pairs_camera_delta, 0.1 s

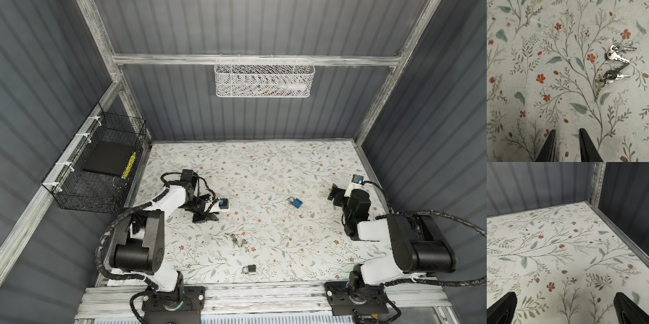R 426 113 946, 23 -47 85, 97 22 -14, 94. L -107 211 888, 56 49 67, -4 82 -57, 24. Camera 890, 1 -65 -76

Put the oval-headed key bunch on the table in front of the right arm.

L: position x=+26 y=+32 z=-18 rotation rx=-5.9 ry=+9.2 rz=+12.0 grip=-4
